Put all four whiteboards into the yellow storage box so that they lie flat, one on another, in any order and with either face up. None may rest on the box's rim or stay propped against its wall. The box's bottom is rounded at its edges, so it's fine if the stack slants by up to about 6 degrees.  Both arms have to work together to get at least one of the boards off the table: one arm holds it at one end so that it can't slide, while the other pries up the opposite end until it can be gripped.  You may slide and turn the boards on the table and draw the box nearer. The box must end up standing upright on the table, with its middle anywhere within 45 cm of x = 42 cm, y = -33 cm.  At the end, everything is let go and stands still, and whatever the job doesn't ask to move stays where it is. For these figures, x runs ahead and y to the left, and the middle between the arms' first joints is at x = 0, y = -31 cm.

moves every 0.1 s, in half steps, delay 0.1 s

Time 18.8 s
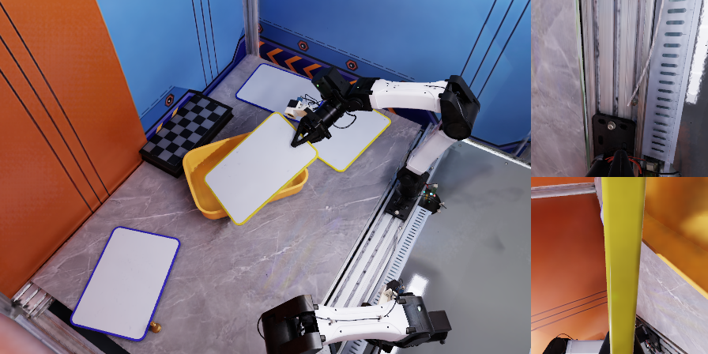C556 R514746444428542445541590515006 L551771330474591533579540453000

R472468542514534521494
R475466538514532521494
R475464538514532521494
R475464534514530521494
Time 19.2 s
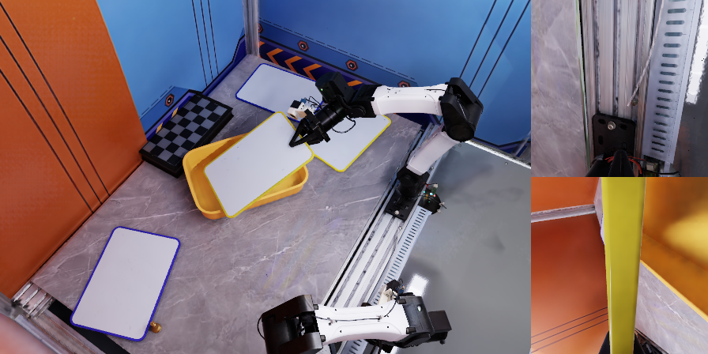C556 R513749447422542454542590510006 L551771330474591533579540453000

R475464530514530521494
R477458528514526521494
R477450528514522521494
R479444528514518523494
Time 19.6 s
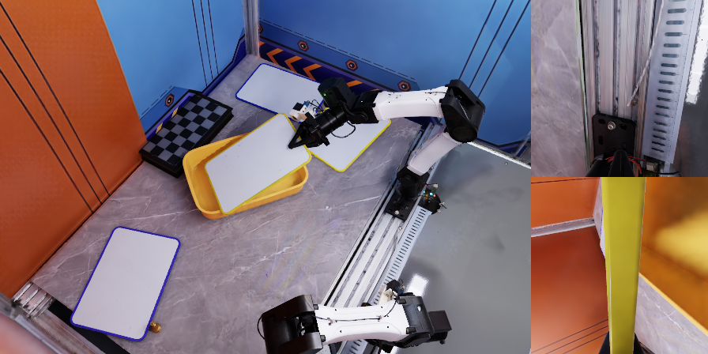C556 R513752448419542460543590507006 L551771330474591533579540453000

R480444526514514521494
R482446522514512521494
R482448522514512521494
R484450521514510519494
